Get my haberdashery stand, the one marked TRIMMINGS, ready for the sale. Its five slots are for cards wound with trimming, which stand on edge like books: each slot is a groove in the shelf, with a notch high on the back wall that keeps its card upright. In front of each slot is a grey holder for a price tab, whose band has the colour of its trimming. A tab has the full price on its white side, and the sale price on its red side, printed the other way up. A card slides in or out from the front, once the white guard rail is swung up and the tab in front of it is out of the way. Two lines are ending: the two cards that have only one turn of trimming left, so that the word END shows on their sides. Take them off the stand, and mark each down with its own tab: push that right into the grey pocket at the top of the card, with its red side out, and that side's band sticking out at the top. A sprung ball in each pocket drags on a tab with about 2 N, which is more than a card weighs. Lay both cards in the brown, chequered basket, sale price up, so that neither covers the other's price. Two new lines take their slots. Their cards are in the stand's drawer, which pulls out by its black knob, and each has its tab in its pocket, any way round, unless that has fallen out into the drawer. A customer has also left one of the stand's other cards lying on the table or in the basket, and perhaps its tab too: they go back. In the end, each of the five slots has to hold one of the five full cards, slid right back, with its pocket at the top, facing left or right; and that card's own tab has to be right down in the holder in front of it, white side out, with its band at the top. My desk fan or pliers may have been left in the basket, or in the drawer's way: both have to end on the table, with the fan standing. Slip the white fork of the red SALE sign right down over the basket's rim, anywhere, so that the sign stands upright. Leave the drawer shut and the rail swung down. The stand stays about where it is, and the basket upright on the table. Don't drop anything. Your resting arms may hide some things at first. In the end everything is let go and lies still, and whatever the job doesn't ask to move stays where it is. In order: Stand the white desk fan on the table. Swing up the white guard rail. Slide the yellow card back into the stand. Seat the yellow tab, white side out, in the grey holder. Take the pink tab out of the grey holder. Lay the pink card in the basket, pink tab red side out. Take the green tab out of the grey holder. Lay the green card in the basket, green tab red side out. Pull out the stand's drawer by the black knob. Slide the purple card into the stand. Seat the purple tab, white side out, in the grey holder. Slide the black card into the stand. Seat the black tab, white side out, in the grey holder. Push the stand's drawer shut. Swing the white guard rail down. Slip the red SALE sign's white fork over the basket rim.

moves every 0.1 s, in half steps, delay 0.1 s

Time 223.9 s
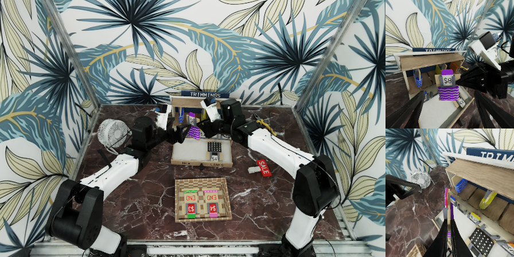C551 R509669389433554552571525566004 L494658385570519569571470437087

R504484499527502489497 L513528517483520511500
R503482495524502491497 L504516521488514508500
R503478495520502494497 L502508519493510505500
R504476493517502497497 L502510513493508503500
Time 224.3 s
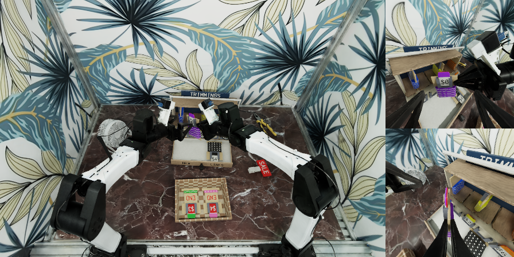C551 R509670390437553557572514568004 L495659388573524563568471433087

R502478490513500498497 L505514513493506503460
R503484484511500498497 L507516516494502501460
R500488482509500498497 L508514520496500501476
R500492480506498499497 L510512522496500499495
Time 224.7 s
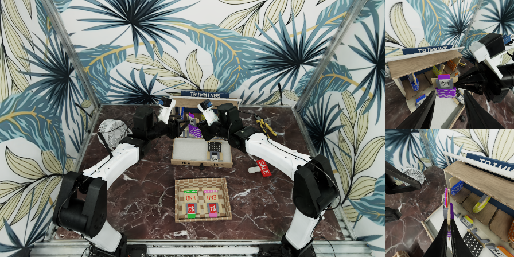C551 R509670390438552558572510568004 L496659389574525562567471432048

R500488482 L510506522
R503484486 L509504518
R502480488 L505502513
R502478488505500503497 L503502513
